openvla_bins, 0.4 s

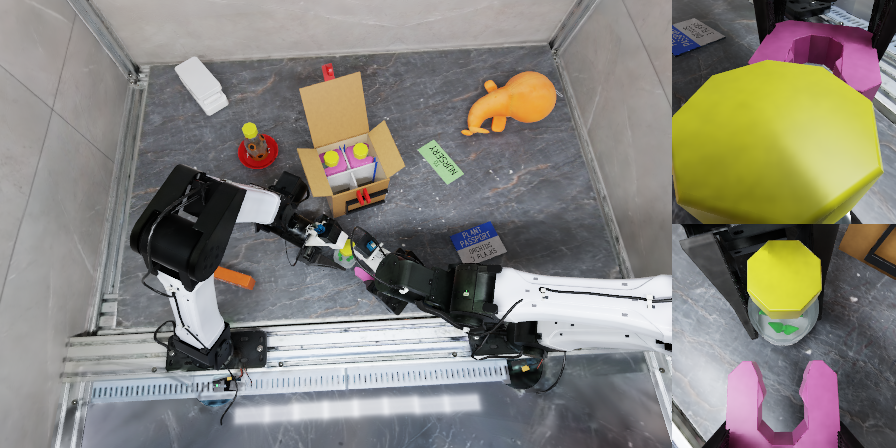R 83 100 729, -43 -6 90, 63 -73 26, 53. L 18 69 801, 85 48 23, -40 86 -30, 50. Camera 804, -2 -34 -94

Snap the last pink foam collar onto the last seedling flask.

117 120 128 128 126 129 33 128 129 129 127 127 128 22
